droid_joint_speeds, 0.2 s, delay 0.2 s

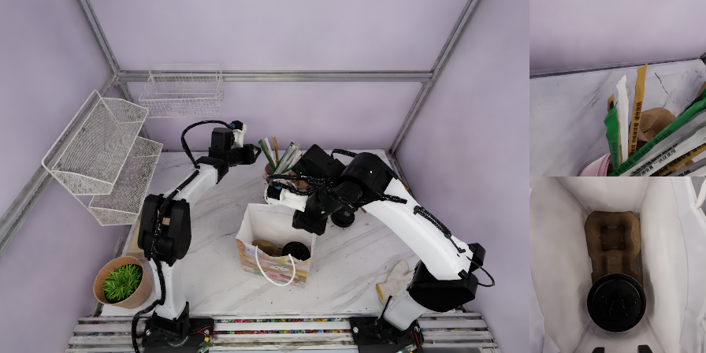R joints 50 95 120 -93 -6 -18, 192 -30 313, 13 35 -93, 94 -33 1, 16. L joints -16 115 93 -6 24 -18, 541 84 210, 66 -61 -44, -41 -79 46, 30. Camera -119 58 876, 63 -1 -78, -1 -100 0

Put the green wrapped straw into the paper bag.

[-0.09, -0.16, -0.08, 0.07, -0.11, -0.06, 0.84, 0.00, 0.01, 0.01, -0.01, 0.00, 0.00, 0.68]
